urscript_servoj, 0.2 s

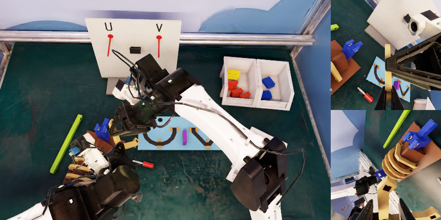R joints 40 122 117 -62 -44 26, 292 93 200, -25 70 -67, 28 -61 -74, 35. L joints -63 67 44 -17 -48 -81, 249 89 195, 89 -10 -44, 25 -71 66, 8. Camera -2 -3 859, 48 -4 -88, -2 -100 3
servoj([0.7002, 2.1279, 2.0425, -1.0900, -0.7702, 0.4495]) # right
rq_move(164) # right
servoj([-1.0909, 1.1713, 0.7663, -0.2954, -0.8366, -1.4073]) # left
rq_move(234) # left

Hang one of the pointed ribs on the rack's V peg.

servoj([0.6996, 2.1261, 2.0473, -1.0903, -0.7684, 0.4460]) # right
rq_move(162) # right
servoj([-1.0909, 1.1713, 0.7664, -0.2954, -0.8366, -1.4103]) # left
rq_move(255) # left
